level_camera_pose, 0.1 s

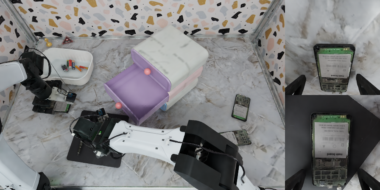R -117 679 192, -9 96 27, 91 -3 41, 88. L -373 675 353, 0 100 6, -13 6 -99, 89. Camera 697, -1 87 50, 100 2 0
R471670298491596527591497541088 L407669338500600506487506401089

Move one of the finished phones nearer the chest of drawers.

R469670301487594532592500538089 L407671336500600500488500401089
